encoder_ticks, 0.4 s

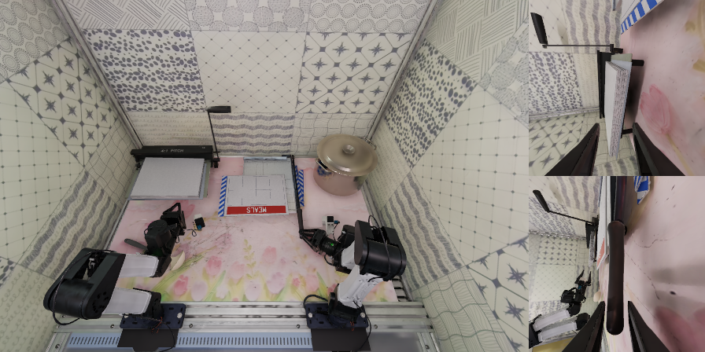R joints -16 99 11 50 -66 44, 273 -220 43, 56 79 -27, -1 -32 -95, 32. L joints -10 80 10 58 -10 87, 345 276 108, 97 1 -23, -23 -4 -97, 45. Camera -121 -52 888, 64 -1 -77, 0 -100 1
1871,3176,2173,2617,1301,2546,32,1938,2963,2157,2709,1929,3040,45

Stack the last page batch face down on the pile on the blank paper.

1871,3176,2173,2617,1301,2546,32,1741,2979,2186,2689,1731,2991,46
